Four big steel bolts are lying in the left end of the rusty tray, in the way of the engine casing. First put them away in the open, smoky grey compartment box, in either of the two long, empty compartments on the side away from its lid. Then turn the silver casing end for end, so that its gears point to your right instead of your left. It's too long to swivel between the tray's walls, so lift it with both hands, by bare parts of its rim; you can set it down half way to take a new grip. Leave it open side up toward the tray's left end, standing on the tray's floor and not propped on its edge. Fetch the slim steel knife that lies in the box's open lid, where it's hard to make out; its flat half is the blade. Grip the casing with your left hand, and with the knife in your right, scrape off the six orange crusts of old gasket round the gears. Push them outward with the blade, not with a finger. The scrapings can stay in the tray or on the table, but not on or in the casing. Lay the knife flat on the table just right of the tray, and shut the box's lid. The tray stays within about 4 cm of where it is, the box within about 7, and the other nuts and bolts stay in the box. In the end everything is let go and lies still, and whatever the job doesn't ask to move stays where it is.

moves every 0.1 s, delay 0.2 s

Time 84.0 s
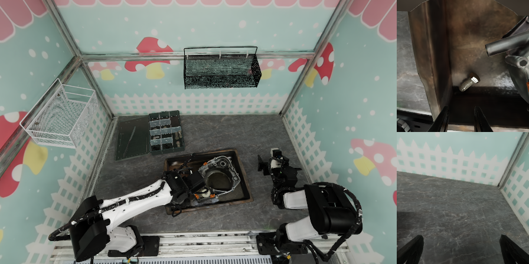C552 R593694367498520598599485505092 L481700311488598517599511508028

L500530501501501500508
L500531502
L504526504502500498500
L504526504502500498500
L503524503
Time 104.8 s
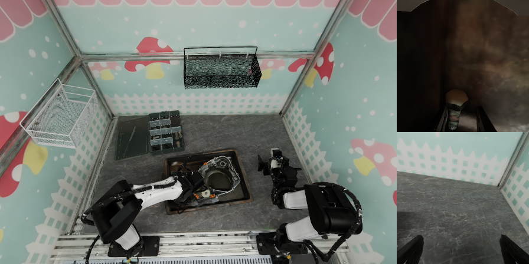C552 R593694367498520598599485505092 L478719316481598510596517524034

L497503497499502499485
L497503497499502499486
L497503497498502500486
L497503497
L497503497
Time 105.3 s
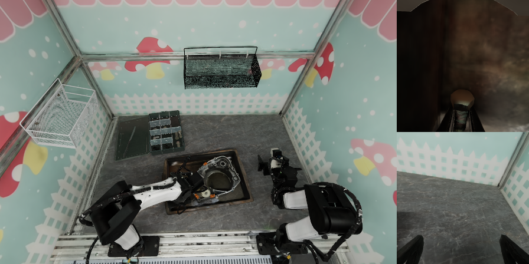C552 R593694367498520598599485505092 L479720316482598512596514524015

L497503497
L497503497
L497503497
L497503497
L497503497
L497503497
L497503497
L497503497
L498489497
L500476497
L502454497
L507432500
L510421510503501496490
L505422513504501496490
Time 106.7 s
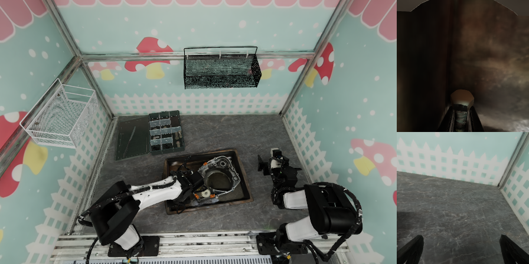C552 R593694367498520598599485505092 L478715316480597510596518523015

L497446522504501498490
L492466531504502499490
L491479540505502498490
L496485531504504498490
L502487535505505497490
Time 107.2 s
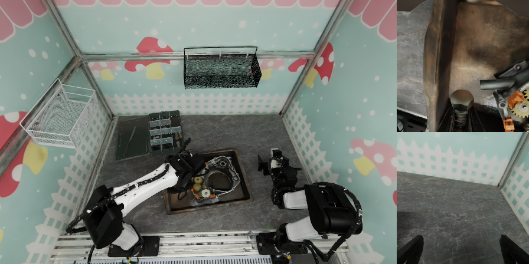C552 R593694367498520598599485505092 L480695325484598515596512526015

L505486541507505495490
L507485550508505494490
L506485542508504494490
L508484542509504494490
L508484545509504494490
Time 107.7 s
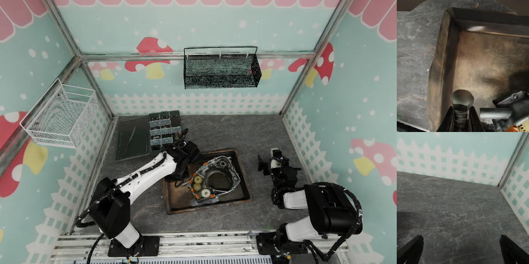C552 R593694367498520598599485505092 L476695337483597516596512525015

L508483553510504494490
L507484544509503494490
L507483544509504494490
L507482546509504494490
L508482555510504494490
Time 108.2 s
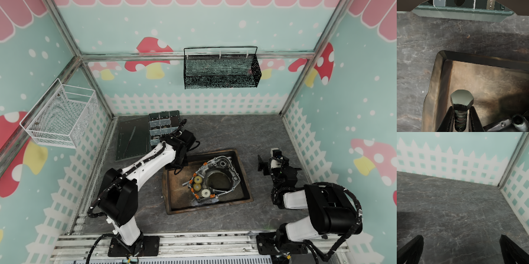C552 R593694367498520598599485505092 L476696351485597521596509525014

L507483544510504494490
L507483543510504493490
L508481545510504493490
L509480555511504492490
L508481546510504493490
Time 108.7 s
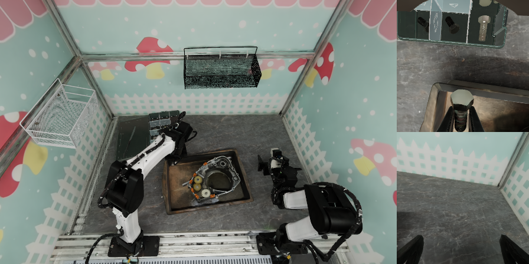C552 R593694367498520598599485505092 L474696364487596525597507524014

L508481544509504493490
L509480546510505493490
L509479554511504492490
L507480542509504493490
L507481544510504493490
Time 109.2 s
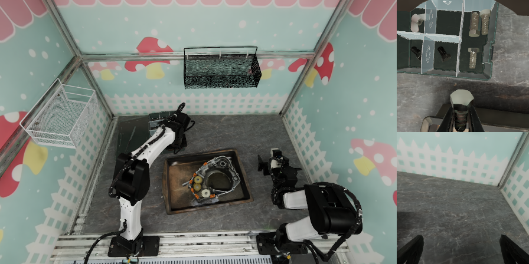C552 R593694367498520598599485505092 L474696380489595531597503524014

L508481546511504492490
L509482554512504492490
L507482544511504493490
L507493536507504495490
L508504529502504496490
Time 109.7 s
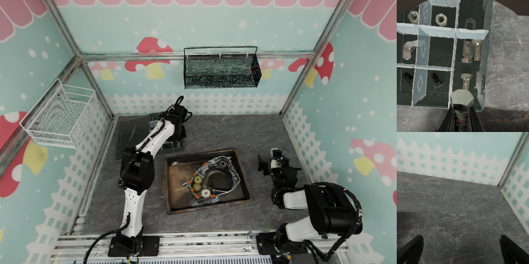C552 R593694367498520598599485505092 L473697395492593535597499524014

L509511529500504497490
L506516519498503498490
L503514509498503498490
L503506505499503497490
L505497508502503496490
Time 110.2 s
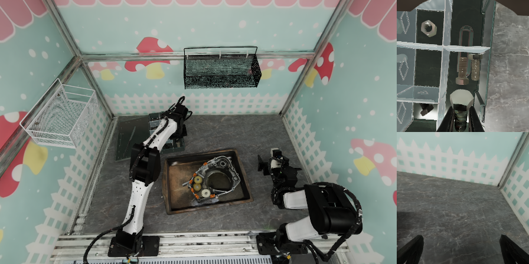C552 R593694367498520598599485505092 L473708402492595531597501523014

L505498507501502497490
L505499507501502497490
L505499508501502497490
L505495509503502496490
L505492510503502496490
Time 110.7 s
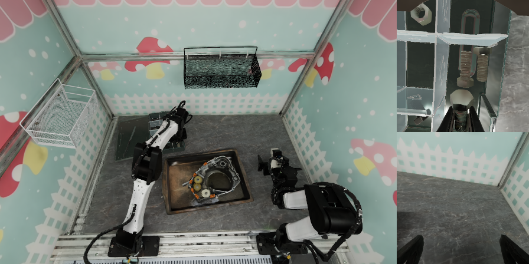C552 R593694367498520598599485505092 L472714401491596526597504522014

L505495509503502496490
L505498509502502497490
L505499509502502497490
L505498509502502497490
L505498508502502497490
L505498508502502497490
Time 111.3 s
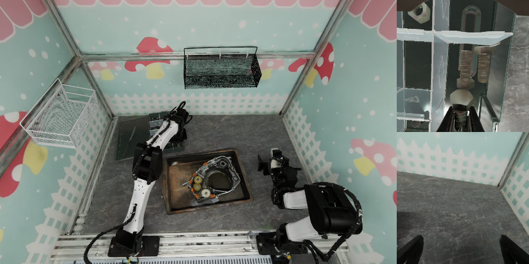C552 R593694367498520598599485505092 L472715401490596526597504522014

L505498507502502497490
L505498507502502497490
L505498506502502497490
L504498506502502497490
L504499505501501497490
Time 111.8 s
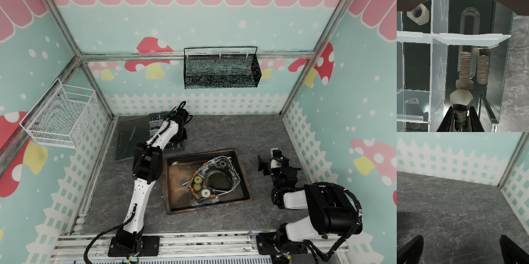C552 R593694367498520598599485505092 L473715402491596526598504521014

L504499505
L503499503
hold
hold
hold
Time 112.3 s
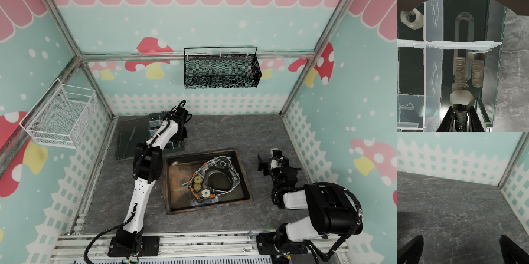C552 R593694367498520598599485505092 L474715403494596527598501520015

R494496492496505503460 L500499499500500500514
R488492483492509506460 L500499499500500500514
R484489475489513509460 L499499499500500500512
R488497471484517511473 L499499498
R496512473480518510481 L499483499503500500500
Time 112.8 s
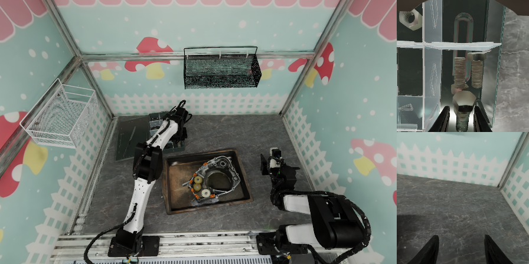C552 R589688364499519598599488503049 L474715404494596527598500520027

R500517476479518508494 L500467501507500499500
R502516477480518507500 L500451502510500497500
R504514482484514504500 L500450503510499497500
R504508482487513504500 L501438505512499496500
R502505481488514505500 L503432506514500496500
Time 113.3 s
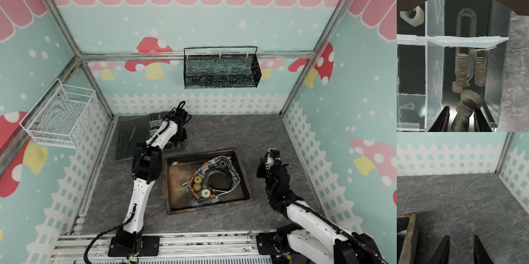C552 R583685356509533594600499491026 L473715402494596527598500520027

R496500480488513506500 L503428504515500495500
R494495478488516507500 L510428497514505496500
R495496474486518508500 L517431489512510497500
R494499471484520508500 L527445480507517499500
R497503469482521507500 L533459473503523501500
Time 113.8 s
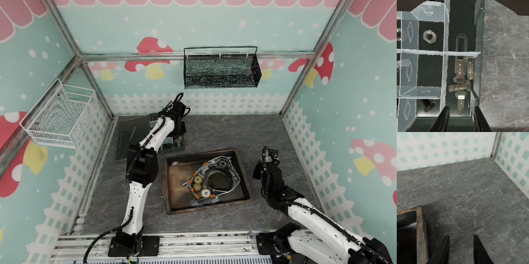C552 R578683351516546588598505480026 L474698403498593538598495519027

R498506468481522506500 L535470467499526503500
R500506467482522506500 L534474463498527504500
R498505466482522505500 L533473462498527504500
R496503465483522505500 L532470462499527504500
R502503471487517501500 L521470472501519502500
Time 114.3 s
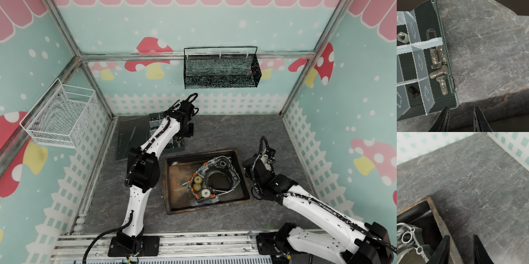C552 R569681344522563574591514461026 L488692395507593536600496491027

R500504470487517501500 L521470473501519502500
R495505468485517502500 L523469471501520502500
R485506469484517504500 L528468467500524502500
R482507469483518505500 L534465464500526502500
R485511469482519505500 L536466464500527502500
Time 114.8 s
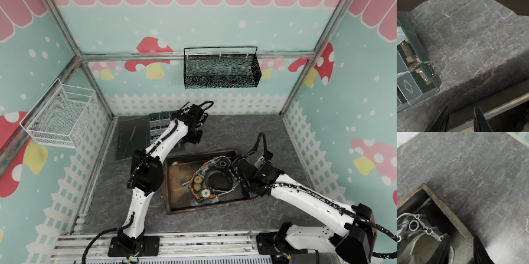C552 R562680336528575560581515443026 L498692384510596528594500466027

R484512471481518505500 L533472463498527503500
R484513472481518505500 L528484464496527505500
R483512471481517504500 L525495465494527506500
R485511472482516504500 L518507466493525507500
R489510474483514502500 L513510469494522506500
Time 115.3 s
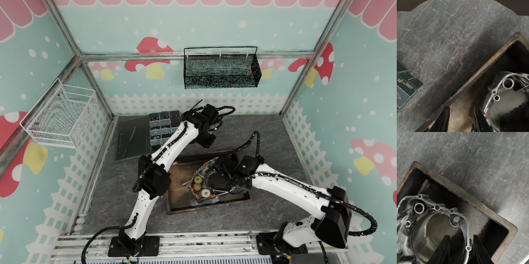C552 R549684331526588541566515426026 L514682373517596523577501437027

R495508476484512500500 L509509472495518505500
R500506478487508498500 L506506480497513503500
R504507480488507497500 L504505485497510502500
R506508482489506496500 L502504489498507502500
R507508484489505496500 L502503492499506501500
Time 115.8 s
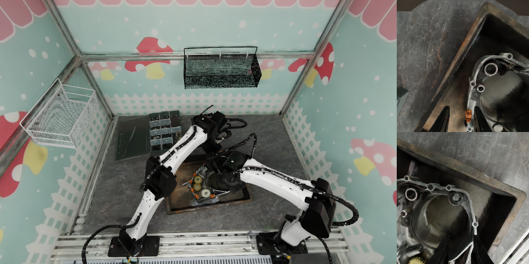C552 R541687327521594526552511416026 L520688364515598512561501421027

R508508486490504495500 L502505493499505501500
R508507487490504496500 L503504493499505501500
R508507488491504496500 L505502494500504500500
R508507489491504496500 L505502495499504500500
R508505490492504496500 L504503494499504500500
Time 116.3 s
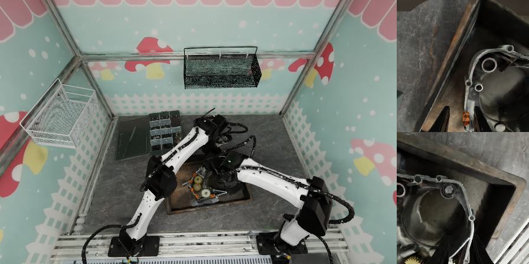C552 R539690325519596518548507413026 L520692362513599509556500417027

R509504490493503495500 L503500496
R510502491494502494500 L502498496
R511501491495501494500 L502497496
R511500492495501494500 L502497496
R511500491495500494500 L502496496
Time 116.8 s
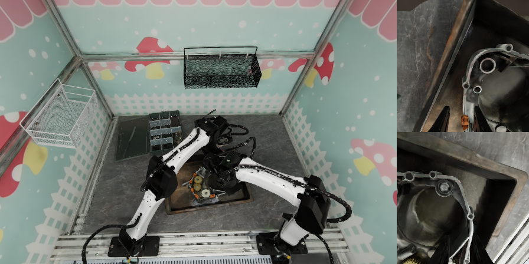C552 R538691324518597515545505411026 L520693362512599508554500416027

R511500491495500494500 L502495497
R511500492496500494500 L502495498
R510500493497500495500 L501495499
R507499495498500497500 L500495500
R504499498 L499495500
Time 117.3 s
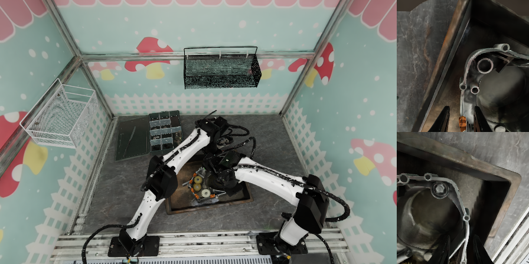C552 R540692323521597512545501411026 L521694361513599507553499415027

R502500499 L499495500
L500495500
L500495501
L500496501
hold
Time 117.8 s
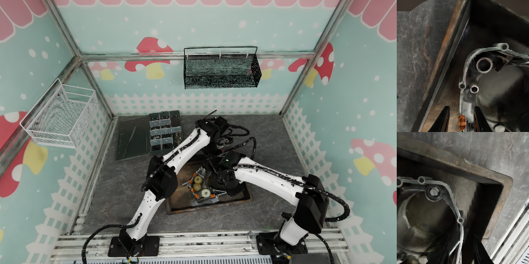C552 R541691322523597510545499411026 L521693361513599507553499415027

hold
hold
R499508501 L499510500500499500493
R498514501 L499517500500498500493
R498519500 L499521500500497500495
R497519501 L501514503502497498500
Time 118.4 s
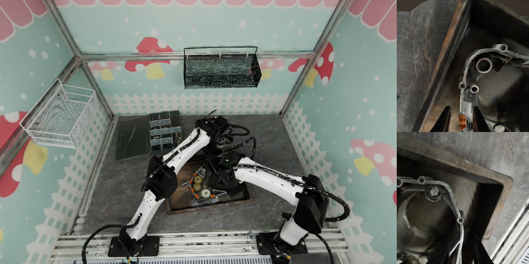C552 R541692322523597510545499411026 L520696360511599505553498415021

R496517502 L504505505504497497500
R496516502 L504501506505498496500
R497515502 L504500506504498496500
R498515501 L503501504504498497500
R498514501 L503502504503498498500
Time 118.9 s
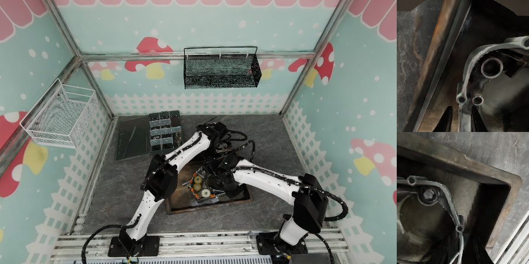C552 R541697322523597510545499411026 L520703359511599505554498416020

R498514501 L502503503503498498500
R498512501 L502500503503499498500
R498509501 L501499502502499498500
R499507501 L501495502503499498500
R499506500 L501495502502499498500
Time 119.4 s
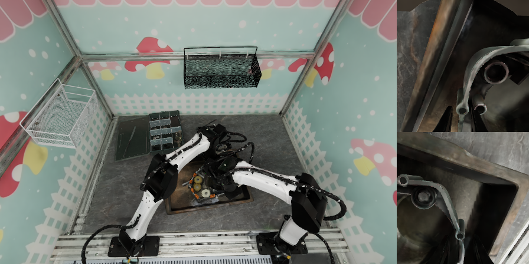C552 R541700322523597511545499411026 L520705360511599505554498416020

R499506500 L501495502
R500506499 L501494502
R500505500 L500495502
R500503500 L500496501
L500498501
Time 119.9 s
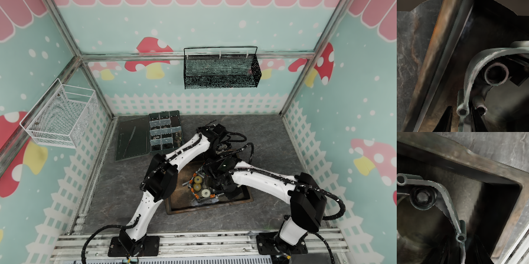C552 R541701322523597511545499411026 L521705360512599506554499416020

hold
L499502500
L499502500
hold
hold
L500502500
L500502500
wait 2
R500500499500500500474 L500502500500500501480
R500500499500500500474 L500502500500500501480
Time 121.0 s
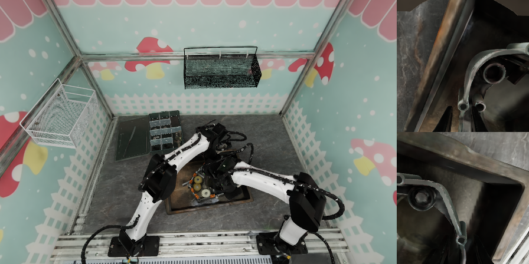C552 R540702322523597511545499411026 L521703360513599508555499416020

R500500500500500500490 L499502500500500501494
R500500500500500500494 L499501501500498501495
R500500500500500500494 L499502501500498501495
R500500500500500500494
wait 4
R500485500 L500487500
R500471500 L499473500
R498461504499493501494 L487463498499490500495
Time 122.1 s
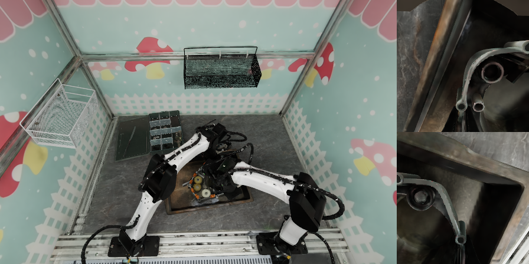C552 R541702322523597511545499411007 L521703360513599507553499415006

R496453509499485501494 L473455496500481500495
R493455513499478502494 L462457494500474501495
R490458518501474503494 L456457492501470502495
R488467519501473504494 L454465490502469502495
R487475520500472503494 L454473489502468502495
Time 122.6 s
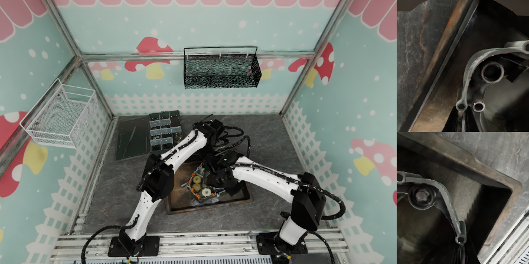C552 R540693324522597509557494418007 L516697359512599503563495422006

R486480520500472503494 L456478488502468502495
R485481521500472503494 L458480489502468501495
R484482522501472502494 L460479487503468501495
R482482523501472503494 L460479486503468501495
R480488522501473503494 L460485485504468501495
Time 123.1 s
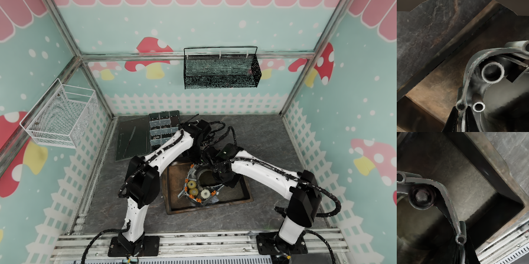C552 R535690329517598511582492443007 L500694354508600502586494449006

R479494522500473503494 L462491483503468501495
R478500520500475503494 L466498483503470501495
R479502519501478503494 L471499486504474501495
R483500517502482502494 L477497490505477501495
R488495514503489502494 L484491496506484500495
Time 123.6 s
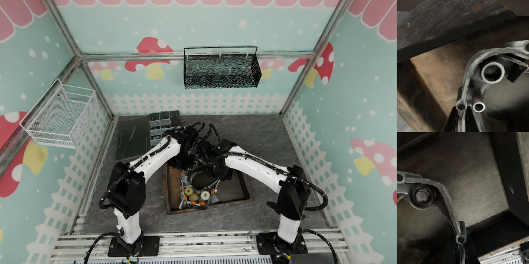C552 R528692335512599511596491475007 L487697346506600500598495482006

R492495511503494502494 L490492501507489500495
R496497508504499502494 L494494503507493500495
R497498506503501502494 L495496502506495500495
R498499505503502502494 L496496503506497500495
R498498504503503502494 L496496504506497500495
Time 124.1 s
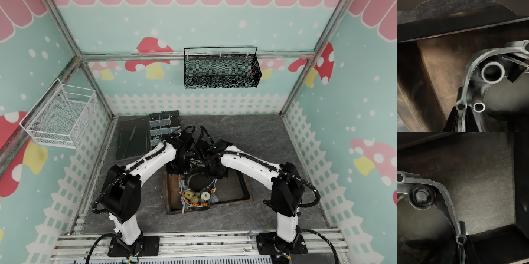C552 R525697338510599512599491490007 L483702342505600500600495496006

R498499504503503502494 L497496504506498500495
R498499504503503502494 L497496504506498500495
R498500503503504502494 L497497504506498500495
R498500503503504503494 L497497504506498501495
R499500503503504503494 L497496505505498501495
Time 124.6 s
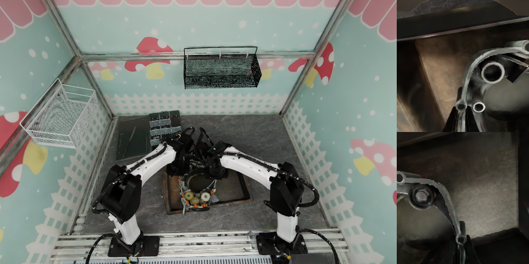C552 R525699338510599512599491491007 L483703342505600501600495497006

R498500503502504503494 L497497505505499501495
R498499504502504502494 L497497505504499500495
R498499504502504502494 L497497505504499500495
R498499504502504502494 L497497505504499500495
R498499503501504502494 L498497505504499500495
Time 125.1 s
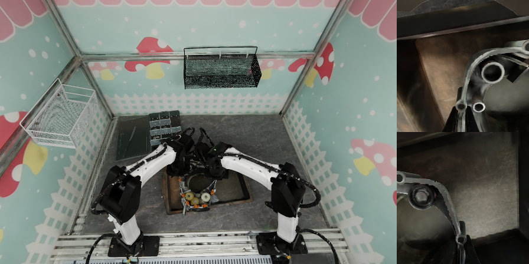C552 R525699338509599513599492491007 L483703342504600502600496497006

R498499502501503502494 L498497505504499500495
R498499502501503502494 L498496505503499501495
R498499502501503501494 L498496505503499501495
R498499502 L498496505503499501495
R498499502 L498497505
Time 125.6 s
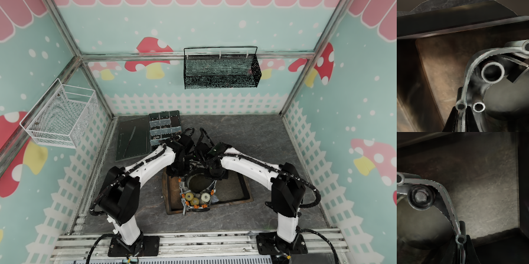C552 R525699338509599513599492490007 L483704342505600503600495497006

R498499502 L499497504
R499499501 L499497503
L500497502
R500497500 L501497500
R501497499 L502498499
